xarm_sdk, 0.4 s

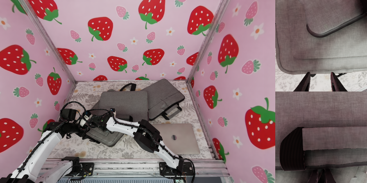R 259 98 61, 44 -4 -90, -6 -100 1, 12. L 218 269 113, 35 -19 -92, -50 -86 -2, 36. Camera -92 -88 879, 63 1 -78, 0 -100 -2
right.set_servo_cartesian([259.1, 97.6, 61.2, 179.2, -25.9, -2.8])
right.set_gripper_position(112)
left.set_servo_cartesian([218.1, 269.4, 112.8, -179.0, -23.3, -30.6])
left.set_gripper_position(335)

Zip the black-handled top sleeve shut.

right.set_servo_cartesian([258.8, 97.4, 61.7, 179.1, -25.8, -2.7])
right.set_gripper_position(0)
left.set_servo_cartesian([223.1, 268.3, 117.8, -177.9, -24.7, -31.4])
left.set_gripper_position(328)
